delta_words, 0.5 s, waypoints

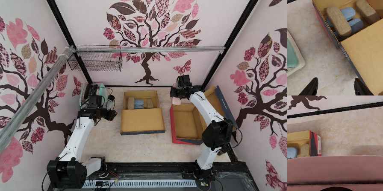R 234 665 573, -13 79 60, 99 17 -1, 61. L -216 684 421, 29 79 54, 89 -1 -46, 54. Camera 887, 0 77 64, 100 0 0

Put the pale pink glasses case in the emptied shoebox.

R right 52 down 41 near 62 tipnear 7 cw 1 tipright 1 close 11 L away 1 tipaway 0 open 1
